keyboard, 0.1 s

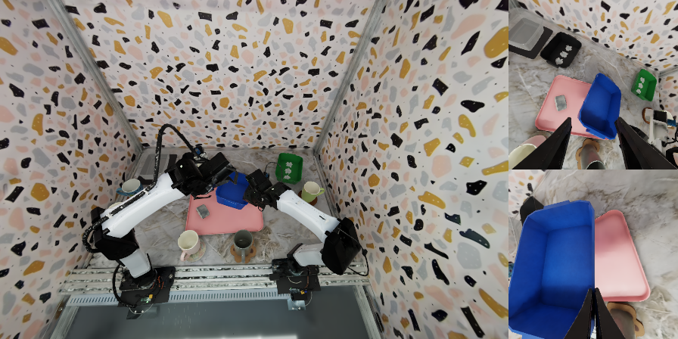R 19 729 446, -32 84 44, 86 45 -23, 4. L -124 568 438, -1 71 71, 91 -28 30, 59. Camera 891, 4 76 64, 100 -5 0

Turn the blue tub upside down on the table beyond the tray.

R> a1 w5 k2 e2 j5 x4 L> d20 r2 w1 i3 e1 j1 x13
